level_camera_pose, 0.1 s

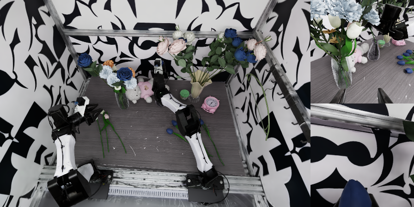R 43 716 795, 19 -16 97, 97 -15 -21, 23. L -298 719 466, 70 18 69, 71 -3 -71, 38. Camera 997, 0 83 57, 100 0 0
R511679449519484597597485479023 L426680366570518569571497429038

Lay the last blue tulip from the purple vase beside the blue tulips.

R504678448512482598595475483019
